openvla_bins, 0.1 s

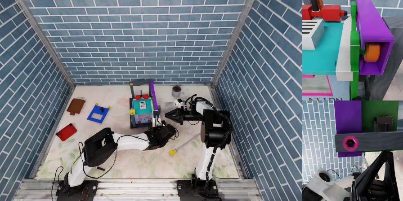R 94 86 837, -99 0 12, 9 63 77, 12. L 26 109 889, -11 -59 80, 99 -12 5, 0. Camera 875, -2 -63 -78

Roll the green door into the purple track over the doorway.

128 128 128 128 128 128 32 128 126 129 128 128 128 0
